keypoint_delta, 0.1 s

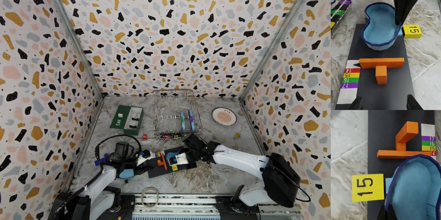R 89 792 291, -52 85 3, -25 -19 95, 3. L -68 788 286, 84 51 19, 24 -3 -97, 49. Camera 870, 1 77 64, 100 -2 0

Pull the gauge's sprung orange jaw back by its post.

R500500500499499504501501496 L529508517501498522497491512
